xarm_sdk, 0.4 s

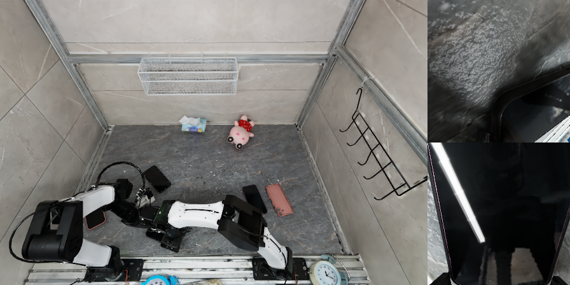R 108 79 25, -1 -2 -100, 95 -32 0, 72. L 156 216 18, -21 -51 -83, -26 -79 55, 13. Camera -117 -57 888, 64 -1 -77, -1 -100 0
right.set_servo_cartesian([108.1, 78.9, 24.7, -179.8, 1.1, 71.1])
right.set_gripper_position(669)
left.set_servo_cartesian([156.3, 215.6, 18.1, 146.6, 2.0, -19.2])
left.set_gripper_position(118)

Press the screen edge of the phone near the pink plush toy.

right.set_servo_cartesian([107.1, 74.0, 9.8, -179.8, 3.2, 71.0])
right.set_gripper_position(665)
left.set_servo_cartesian([150.4, 212.0, -2.6, 147.1, 1.8, -21.2])
left.set_gripper_position(114)
